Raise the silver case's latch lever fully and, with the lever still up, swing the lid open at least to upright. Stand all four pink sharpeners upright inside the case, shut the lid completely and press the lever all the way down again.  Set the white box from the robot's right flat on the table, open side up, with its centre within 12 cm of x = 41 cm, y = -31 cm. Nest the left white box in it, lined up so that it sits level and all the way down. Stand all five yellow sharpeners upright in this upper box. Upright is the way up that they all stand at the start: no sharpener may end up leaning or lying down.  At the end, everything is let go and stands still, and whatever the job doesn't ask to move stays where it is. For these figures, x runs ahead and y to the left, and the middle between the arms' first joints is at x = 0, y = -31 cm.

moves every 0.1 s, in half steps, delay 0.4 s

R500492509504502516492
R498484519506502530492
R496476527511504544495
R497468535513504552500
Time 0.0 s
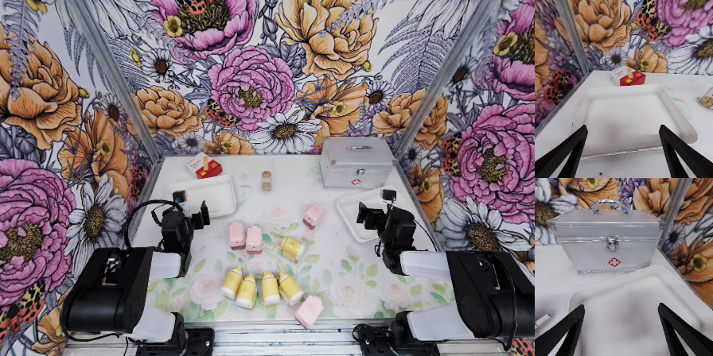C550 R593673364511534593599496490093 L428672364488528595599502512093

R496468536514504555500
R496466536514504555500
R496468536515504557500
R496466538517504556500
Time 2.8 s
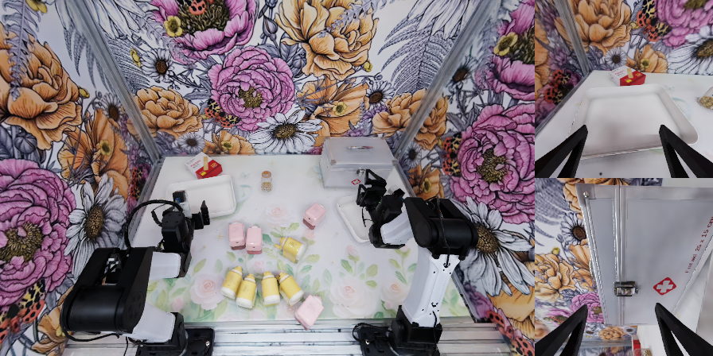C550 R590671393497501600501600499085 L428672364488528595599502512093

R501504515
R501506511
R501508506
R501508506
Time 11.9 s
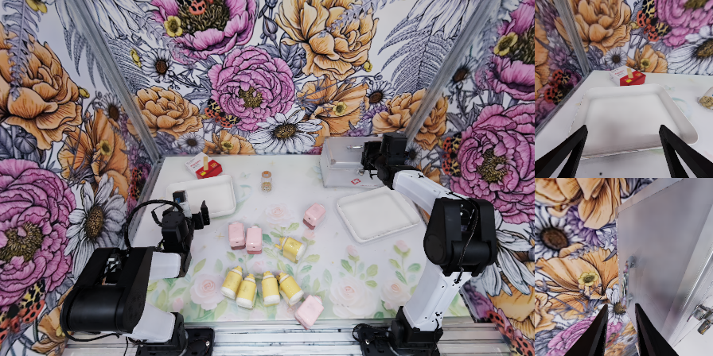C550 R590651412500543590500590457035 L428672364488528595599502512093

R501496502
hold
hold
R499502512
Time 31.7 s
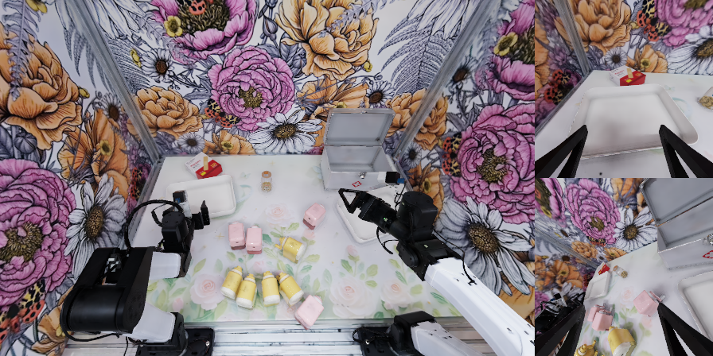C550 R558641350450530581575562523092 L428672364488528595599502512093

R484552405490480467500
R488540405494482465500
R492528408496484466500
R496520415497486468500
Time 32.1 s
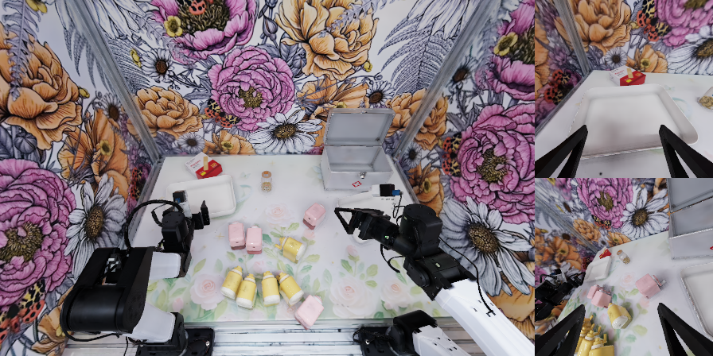C550 R552642336444537574578552534092 L428672364488528595599502512093

R498518416498488470500
R501518417500488469500
R505526420497490468500
R506536423496492464500
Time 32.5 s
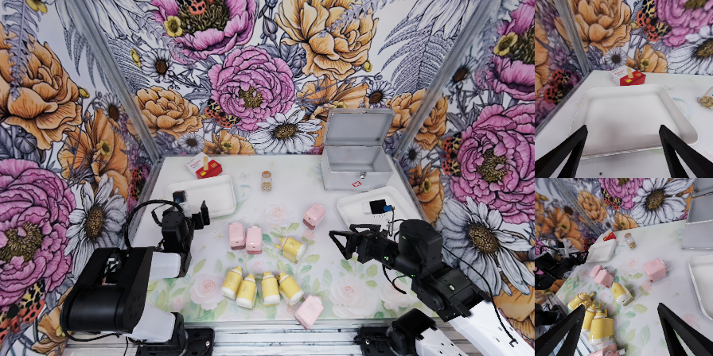C550 R547645322439545566579542544092 L428672364488528595599502512093

R509540428494496461500
R511538441494500465500
R514532444496502466500
R516530443499502467500
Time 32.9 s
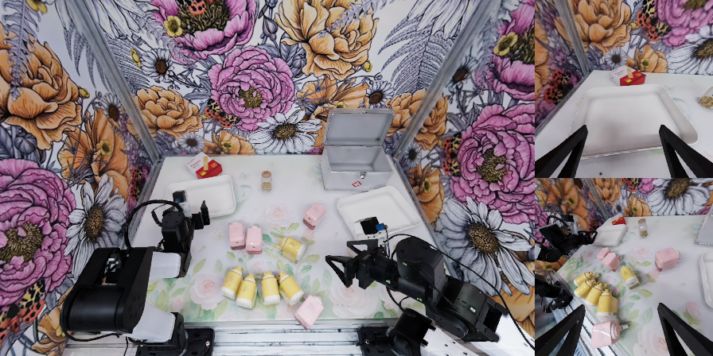C550 R542646308437552558577531556092 L428672364488528595599502512093

R512524434502500468500
R521516462504506476500
R522516469504508478500
R519516466506508477500
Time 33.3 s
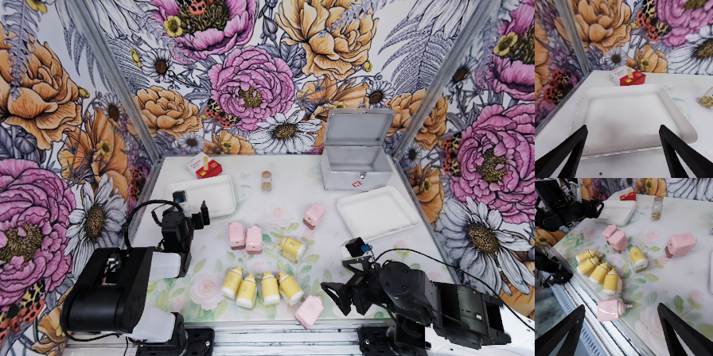C550 R538651294440564548573521565092 L428672364488528595599502512093

R508514449506498477500
R503538465505500479500
R505554493506504486500
R504560507505506488500
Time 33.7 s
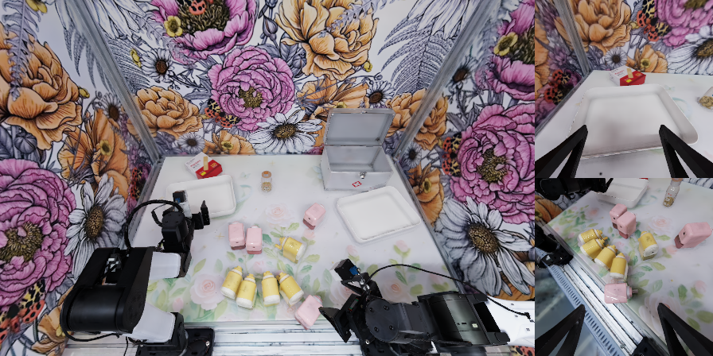C550 R536654283445572543570512570092 L428672364488528595599502512093

R501556515505504493500
R496544518505504497500
R496536522
R498532519
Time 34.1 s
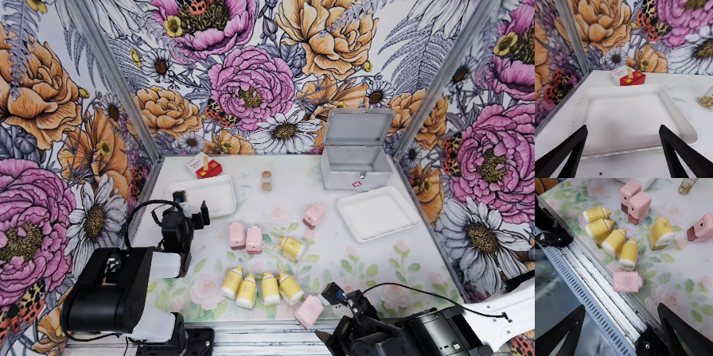C550 R533659275451577540567504574092 L428672364488528595599502512093

R499524516
R502524513
R503524510
R505526511
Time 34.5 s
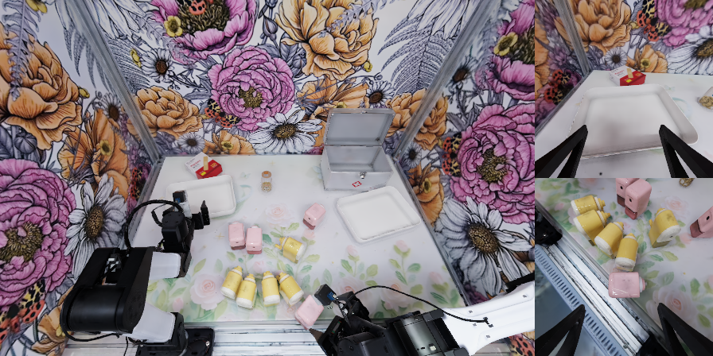C550 R531668277454578543569501572092 L428672364488528595599502512093

R507526510
R509522509
R510516506
R512512505
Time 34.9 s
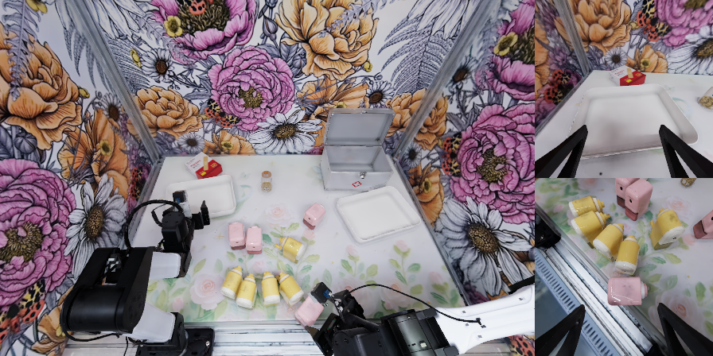C550 R529670278453577543569502572092 L428672364488528595599502512093

R516512505
R518512504
R519512506502498495500
R516510505
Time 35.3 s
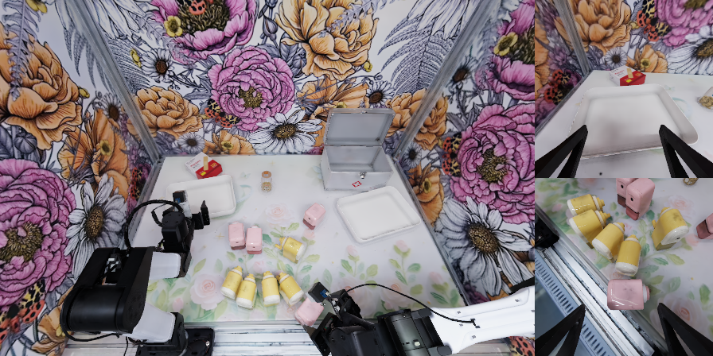C550 R528672279452577543569502573092 L428672364488528595599502512093

R513504504
R507502501
R504502500
R504502500
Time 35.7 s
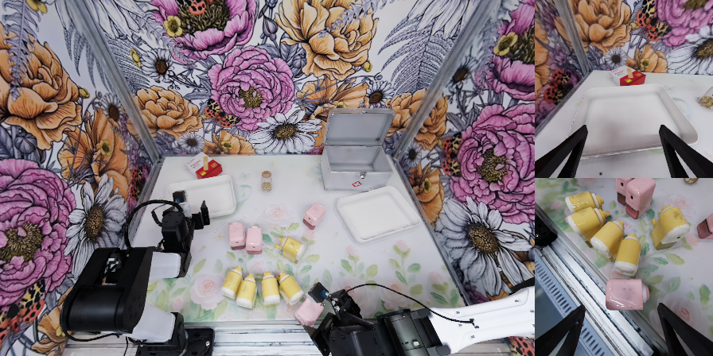C550 R529673279453577543568501573092 L428672364488528595599502512093

hold
hold
hold
hold
